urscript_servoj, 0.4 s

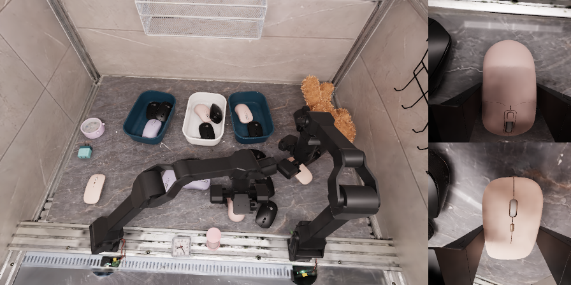R joints 1 96 67 -69 6 -37, 258 -322 65, -14 -11 -98, 61 -79 0, 51. L joints -67 133 109 -71 11 110, 135 -106 21, -21 -1 -98, -6 100 0, 54. Camera -111 -24 821, 52 1 -85, 4 -100 2
servoj([0.0102, 1.6802, 1.1765, -1.2064, 0.1085, -0.6469]) # right
rq_move(104) # right
servoj([-1.1745, 2.3198, 1.9086, -1.2346, 0.1994, 1.9162]) # left
rq_move(94) # left

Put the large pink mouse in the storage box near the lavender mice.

rq_move(138) # right
servoj([-1.1744, 2.2977, 1.9772, -1.3237, 0.1994, 1.9162]) # left
rq_move(136) # left
